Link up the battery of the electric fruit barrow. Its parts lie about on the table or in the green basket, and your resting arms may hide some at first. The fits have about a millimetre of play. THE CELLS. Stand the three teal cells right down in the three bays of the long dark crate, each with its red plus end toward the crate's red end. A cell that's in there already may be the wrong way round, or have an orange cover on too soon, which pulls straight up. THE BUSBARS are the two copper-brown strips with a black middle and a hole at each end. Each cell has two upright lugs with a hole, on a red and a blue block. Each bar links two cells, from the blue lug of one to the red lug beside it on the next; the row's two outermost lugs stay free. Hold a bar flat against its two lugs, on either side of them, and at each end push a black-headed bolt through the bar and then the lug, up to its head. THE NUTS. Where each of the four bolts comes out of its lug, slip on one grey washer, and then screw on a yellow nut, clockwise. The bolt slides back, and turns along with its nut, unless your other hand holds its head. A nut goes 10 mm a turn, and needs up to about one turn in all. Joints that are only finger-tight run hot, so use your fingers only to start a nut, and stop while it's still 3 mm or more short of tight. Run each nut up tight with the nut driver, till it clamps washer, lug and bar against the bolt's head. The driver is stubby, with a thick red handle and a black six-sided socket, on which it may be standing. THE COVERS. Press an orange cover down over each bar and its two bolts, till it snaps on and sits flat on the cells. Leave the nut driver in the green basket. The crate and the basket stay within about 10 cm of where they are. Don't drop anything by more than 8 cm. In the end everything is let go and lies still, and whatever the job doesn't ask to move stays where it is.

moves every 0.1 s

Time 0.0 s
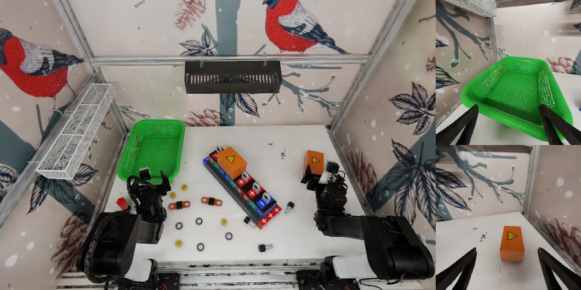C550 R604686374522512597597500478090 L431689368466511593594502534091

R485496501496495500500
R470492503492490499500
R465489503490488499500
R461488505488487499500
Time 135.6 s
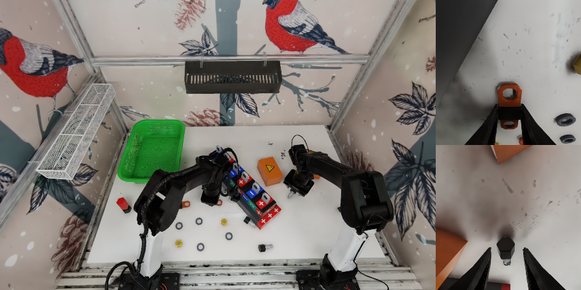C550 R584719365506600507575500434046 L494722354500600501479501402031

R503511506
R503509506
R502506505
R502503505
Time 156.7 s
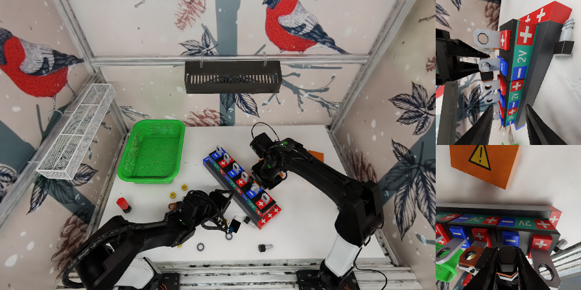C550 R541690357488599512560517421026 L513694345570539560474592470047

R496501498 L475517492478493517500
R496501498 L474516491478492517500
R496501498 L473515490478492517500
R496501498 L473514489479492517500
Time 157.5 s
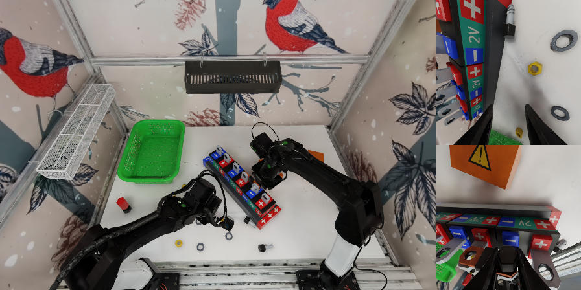C550 R541690357488599512560517421026 L499703340541582541451557434047

R496501498 L472515487479492518500
R496501498 L473513487479492518500
R496501498 L473511487480492517500
R496501498 L473511487481492516500
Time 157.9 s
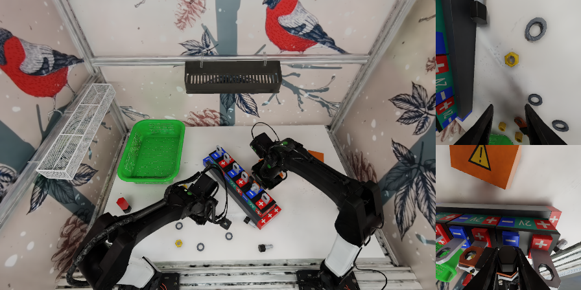C550 R541690357488599512560517421026 L491708337522594524447533422047

R496501498 L475509488483492515500
R496501498 L479506489486493512500
R496501498 L483503491489494510500
R496501498 L486501493491495508500
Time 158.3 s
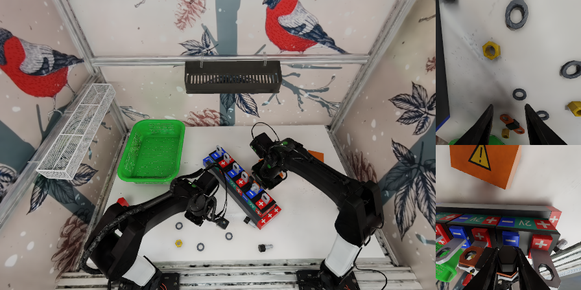C550 R541690357488599512560517421026 L486711334509599511448514416047

R496501498 L489501495492496507500
R496501498 L490501496493496506500
R496501498 L490500496493496506500
R496501498 L490500496493496506500
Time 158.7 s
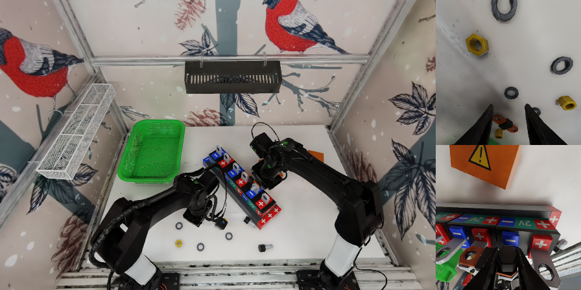C550 R541690357488599512560517421026 L483713332502600504449504414047

R496501498 L493498498496496504500
R496501498 L496497499498497502500
R496501498 L497496500499497501500
R496501498 L498496501
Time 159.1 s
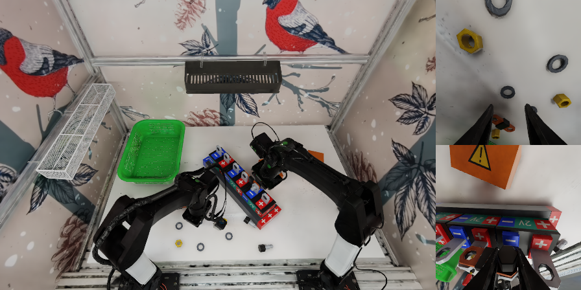C550 R541690357488599512560517421026 L482713331499600501450500414047

R496501498 L499496502
R496501498 L500496502
R496501498 L500497502
R496501498
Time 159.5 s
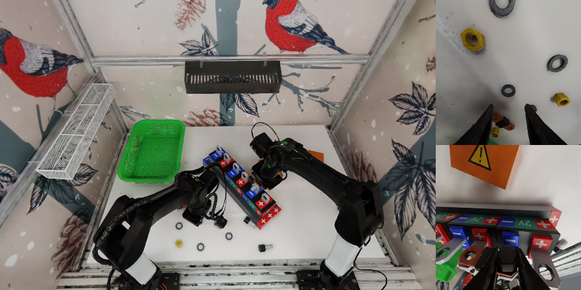C550 R541690357488599512560517421026 L482712332499600501451500413047

R496501498
R496501498
R496501498
R496501498
R496501498 L501508502500502499500
R496501498 L502514502500503499500
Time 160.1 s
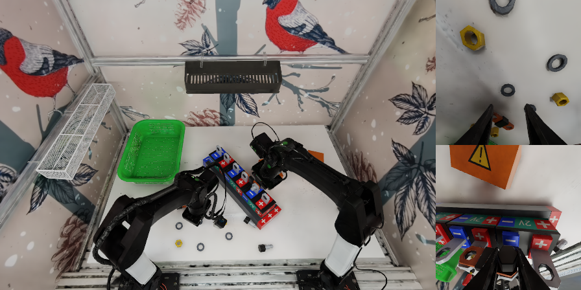C550 R541690357488599512560517421026 L481713332499600501452500412047

R496501498 L502517503500504499500
R496501498 L502519501500504499500
R496501498 L501518499500503499500
R496501498 L501516499500503499500
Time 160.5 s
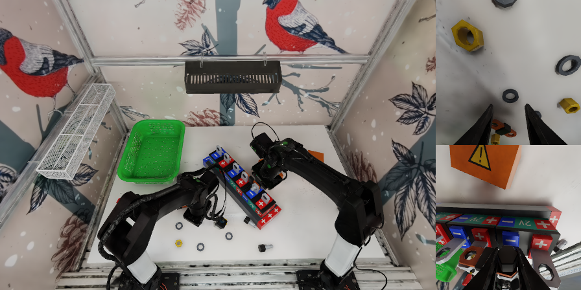C550 R541690357488599512560517421026 L482717333499600500451500413047

R496501498 L501515499500503499500
R496501498 L501515499500503499500
R496501498 L500515498
R496501498 L500514497
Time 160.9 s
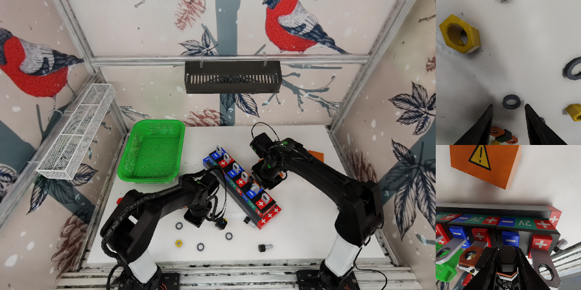C550 R541690357488599512560517421026 L482720333499600501451500413047

R496501498 L500510498
R496501498 L500508498
R496501498 L500506497
R496501498 L499506497
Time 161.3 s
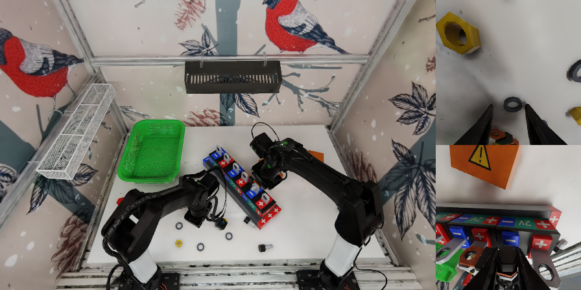C550 R541690357488599512560517421026 L482721333500600501451501413047

R496501498 L499506496
R496501498 L499506496
R496501498 L499505496
R496501498 L500503498
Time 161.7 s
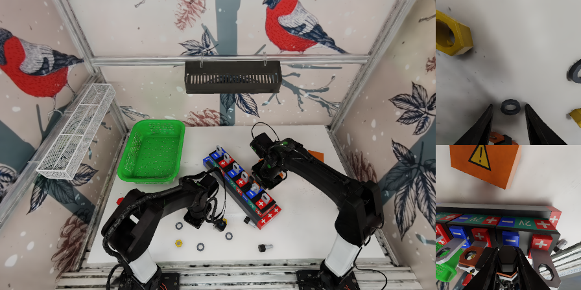C550 R541690357488599512560517421026 L481722332499600501449500414047

R496501498
R496501498
R496501498
R496501498 L500500499500499499460
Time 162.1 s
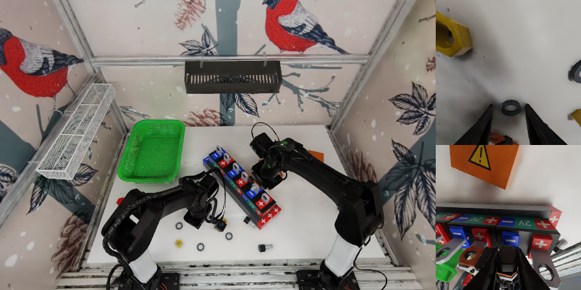C550 R541690357488599512560517421026 L482722333500600501449501414038

R496501498 L501500499500499499460
R496501498 L500500499500499499472
R496501498 L500500498499500500472
R496501498 L500500498499500500472
